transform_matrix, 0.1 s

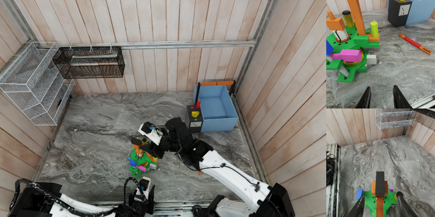R 237 -10 261, 33 84 -43, 93 -36 1, 50. L 103 -19 114, 86 -30 -42, -33 -94 0, 32. Camera -115 -96 903, 63 1 -78, -2 -100 -3
right matrix: 0.142 0.933 0.330 0.237 0.401 -0.359 0.843 -0.010 0.905 0.013 -0.425 0.261; gripper: 0.050
left matrix: 0.399 -0.328 0.856 0.103 -0.136 -0.945 -0.299 -0.019 0.907 0.002 -0.422 0.114; gripper: 0.032

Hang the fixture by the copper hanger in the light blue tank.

right matrix: 0.145 0.933 0.328 0.236 0.405 -0.358 0.841 -0.009 0.903 0.011 -0.430 0.259
left matrix: 0.399 -0.328 0.857 0.103 -0.136 -0.945 -0.298 -0.019 0.907 0.003 -0.421 0.114
